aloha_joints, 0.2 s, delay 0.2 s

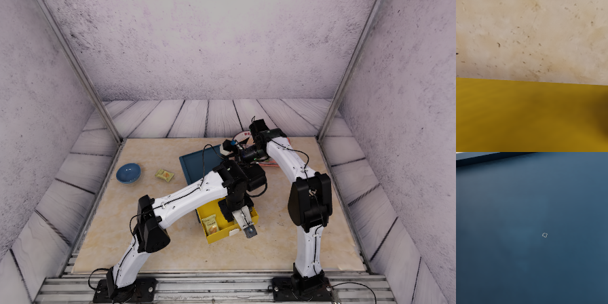R joints 17 115 106 -64 -58 -72, 375 -44 235, -8 85 -51, 99 12 4, 86. L joints -62 129 132 -91 4 94, 202 -85 172, -3 -8 -100, -42 91 -6, 38. Camera -126 -58 892, 66 0 -75, 0 -100 -1
[-1.086, 2.243, 2.310, -1.586, 0.070, 1.646, 0.44, 0.299, 2.014, 1.856, -1.115, -1.006, -1.255, 1.00]

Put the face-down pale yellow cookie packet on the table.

[-1.048, 1.976, 2.213, -1.515, 0.057, 1.631, 0.42, 0.298, 2.051, 1.839, -1.140, -0.945, -1.237, 1.00]
